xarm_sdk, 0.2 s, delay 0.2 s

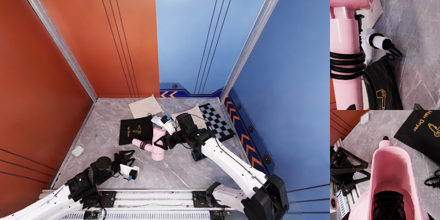R 229 -33 214, 12 82 -56, 71 -46 -53, 65. L 183 118 127, 67 -60 -44, -49 10 -87, 52. Camera -55 -63 793, 65 0 -76, 0 -100 -1
right.set_servo_cartesian([229.4, -32.6, 214.3, -136.4, -39.9, 25.8])
right.set_gripper_position(589)
left.set_servo_cartesian([182.9, 117.7, 126.7, -117.1, -13.1, -125.3])
left.set_gripper_position(471)

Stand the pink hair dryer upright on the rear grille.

right.set_servo_cartesian([230.3, -31.7, 216.4, -136.2, -41.1, 26.0])
right.set_gripper_position(212)
left.set_servo_cartesian([219.6, 97.7, 70.4, -122.1, -9.7, -124.7])
left.set_gripper_position(477)
